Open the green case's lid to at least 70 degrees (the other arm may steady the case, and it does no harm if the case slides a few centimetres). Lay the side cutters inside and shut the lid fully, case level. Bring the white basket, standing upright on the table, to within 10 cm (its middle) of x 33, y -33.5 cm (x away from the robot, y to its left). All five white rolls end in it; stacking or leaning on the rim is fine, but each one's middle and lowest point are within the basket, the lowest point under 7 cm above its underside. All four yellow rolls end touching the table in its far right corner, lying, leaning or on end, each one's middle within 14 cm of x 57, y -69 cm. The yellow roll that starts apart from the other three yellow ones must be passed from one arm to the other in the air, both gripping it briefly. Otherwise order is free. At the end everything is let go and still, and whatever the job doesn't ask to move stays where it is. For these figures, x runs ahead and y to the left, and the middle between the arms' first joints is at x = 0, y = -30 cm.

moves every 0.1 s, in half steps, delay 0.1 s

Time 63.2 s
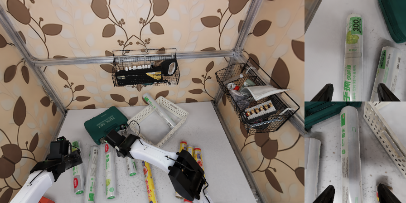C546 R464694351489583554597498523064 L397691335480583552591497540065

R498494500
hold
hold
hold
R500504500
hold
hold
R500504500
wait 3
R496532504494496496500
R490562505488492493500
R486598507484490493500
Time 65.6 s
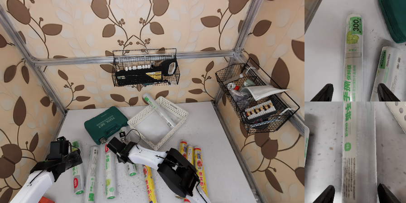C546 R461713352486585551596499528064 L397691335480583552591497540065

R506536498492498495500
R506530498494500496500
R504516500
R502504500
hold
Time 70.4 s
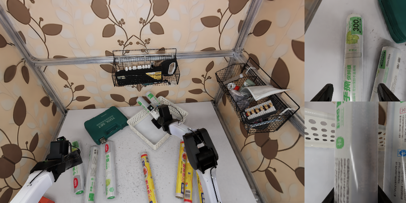C546 R504706410468561572573467560047 L397691335480583552591497540065

R492480501504498506490
R494480504504500504490
R496480504
R496480504
R496480504
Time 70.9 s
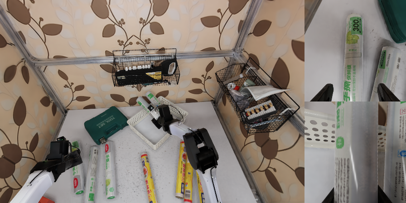C546 R504706410467561572573468561047 L397691335480583552591497540065

R496482504
R498482504
R498482504
R498484504
R500484504
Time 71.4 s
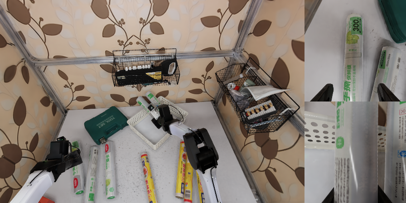C546 R503706410466561572573469561047 L397691335480583552591497540065

R500484504
R500484504
R500486504
R500488504
R500494504
R502496504
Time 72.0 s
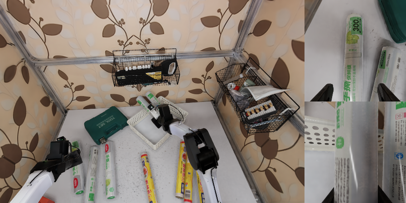C546 R503704410466560572573469560047 L397691335480583552591497540065

R502498504
R502498504
R502498504
hold
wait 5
R500498502500500500514
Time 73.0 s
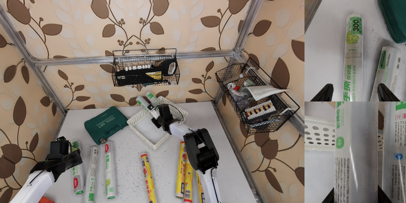C546 R503704410466560573573468560047 L397691335480583552591497540065

R500498502500500500511
R500500500500500500508
R502514494
R505532486490500497500
R507538484488500495500
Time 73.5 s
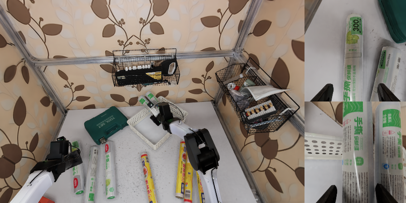C546 R502699413465555576574466558058 L397691335480583552591497540065

R516522463488500495500
R526504444488500495500
R542478409488504497500
R549450391490508501500
R554456375487522507500
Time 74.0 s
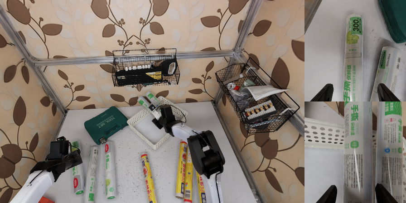C546 R506698403466559574574467559058 L397691335480583552591497540065

R555474369483536511500
R555508361475550512507
R558532357469558514507
R566538358465564516505
R574536359465568516500
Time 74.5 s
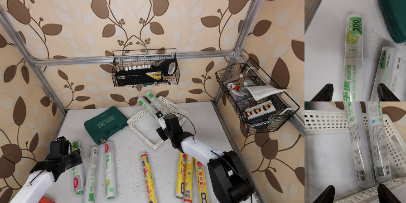C546 R515689377477562575586477545064 L397691335480583552591497540065

R576532357467570516500
R578536351465572514500
R578542349463572512500
R582544349463572510500
R579546363466566506500
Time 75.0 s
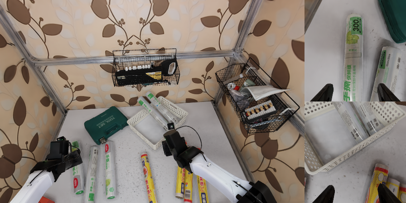C546 R524687350495571570599495513065 L397691335480583552591497540065

R576546375468560504500
R567542402472548498500
R559540422476538494500
R545536449480526493500
R536532466485518489500
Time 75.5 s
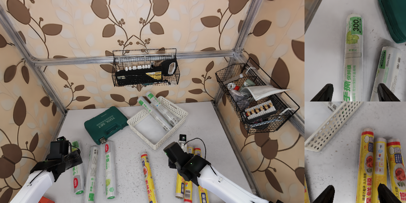C546 R531689333506579561599503487065 L397691335480583552591497540065

R530528478489512489500
R525526482491508489500
R523524485493506489500
R521524485493506487500
R519520487495504490500
